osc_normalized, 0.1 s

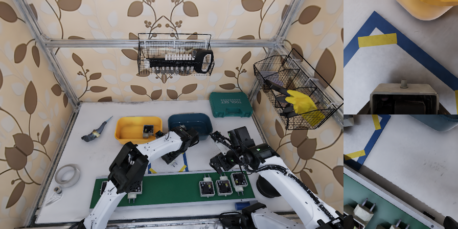R 237 -224 151, 40 23 -89, 50 -87 0, 94. L 334 -4 44, 31 27 -91, 64 -77 -1, 59. Camera -107 30 867, 65 -7 -76, -9 -100 2

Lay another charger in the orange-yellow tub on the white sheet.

[0.000, 0.000, 0.000, 0.000, 0.000, 0.000, -1.00, 0.003, -0.001, 0.008, 0.000, 0.000, 0.000, 0.63]
